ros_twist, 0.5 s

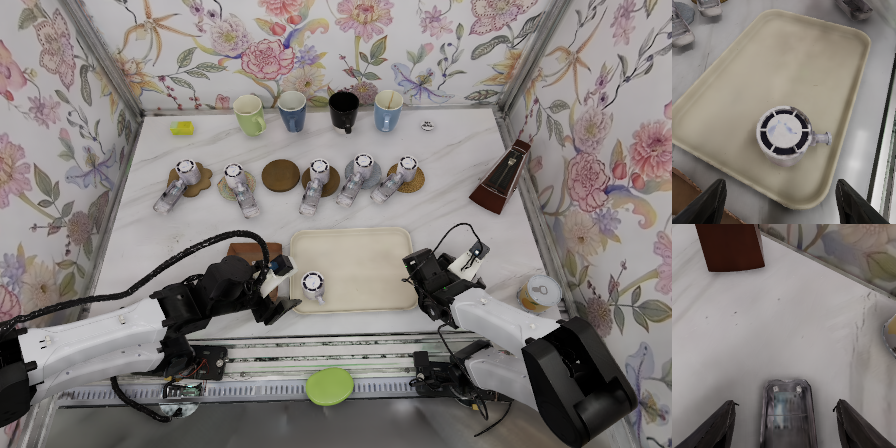R 234 -319 50, 62 -56 -55, -67 -74 1, 69. L 156 80 81, 42 -68 -60, -85 -52 0, 71. Camera -137 -41 878, 50 3 -87, 7 -100 0

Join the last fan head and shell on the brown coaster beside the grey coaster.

right_twist: {linear: {x: 0.016, y: -0.013, z: -0.032}, angular: {x: -0.01, y: 0.02, z: 0.01}}
right_gripper: {position: 0.070}
left_twist: {linear: {x: 0.021, y: -0.045, z: -0.021}, angular: {x: 0.01, y: 0.01, z: -0.01}}
left_gripper: {position: 0.072}
